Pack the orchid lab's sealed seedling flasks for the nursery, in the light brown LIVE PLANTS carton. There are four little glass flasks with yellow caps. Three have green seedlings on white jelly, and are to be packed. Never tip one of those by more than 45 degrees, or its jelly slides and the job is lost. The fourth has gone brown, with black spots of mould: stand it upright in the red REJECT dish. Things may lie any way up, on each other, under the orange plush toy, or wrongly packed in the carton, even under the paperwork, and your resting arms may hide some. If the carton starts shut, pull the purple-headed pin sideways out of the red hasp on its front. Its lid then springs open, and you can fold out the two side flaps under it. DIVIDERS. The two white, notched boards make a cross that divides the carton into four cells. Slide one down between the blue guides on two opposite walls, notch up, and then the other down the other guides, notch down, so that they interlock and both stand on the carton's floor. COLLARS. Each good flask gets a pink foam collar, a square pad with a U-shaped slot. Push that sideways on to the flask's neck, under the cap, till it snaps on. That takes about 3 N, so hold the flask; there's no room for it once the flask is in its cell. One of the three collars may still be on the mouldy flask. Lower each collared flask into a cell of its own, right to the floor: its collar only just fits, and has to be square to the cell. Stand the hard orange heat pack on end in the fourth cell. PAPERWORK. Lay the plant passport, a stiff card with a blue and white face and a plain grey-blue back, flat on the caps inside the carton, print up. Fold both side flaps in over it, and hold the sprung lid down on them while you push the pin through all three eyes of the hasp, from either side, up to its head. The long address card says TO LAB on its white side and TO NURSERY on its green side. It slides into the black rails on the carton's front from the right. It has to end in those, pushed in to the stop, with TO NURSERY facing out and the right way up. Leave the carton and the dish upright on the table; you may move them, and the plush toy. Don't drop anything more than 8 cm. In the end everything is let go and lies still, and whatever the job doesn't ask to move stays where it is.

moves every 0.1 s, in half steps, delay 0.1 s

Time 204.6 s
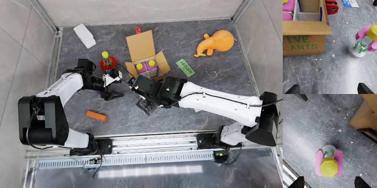C570 R507666300478596519561499579068 L474677322578561509526481405073

R502522499 L474514512480476518500
R502520501 L483518505485484513500
R502522501 L487514506493490510500
R502522501 L490512507496492509500
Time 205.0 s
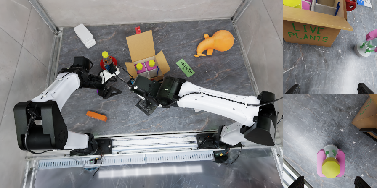C570 R506666300477596518561500579068 L472678323575565511535475410073

R503522503 L490510507498494509500
R505522503 L490510507498496509500
R505520503 L491508507500498508500
R504512501 L495506505
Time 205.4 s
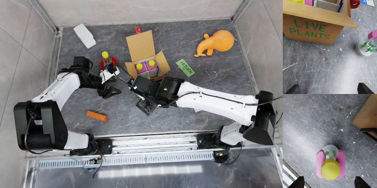C570 R507669300479596517561499579068 L471679323573567511537475411073

R500504500 L497502505
hold
hold
hold
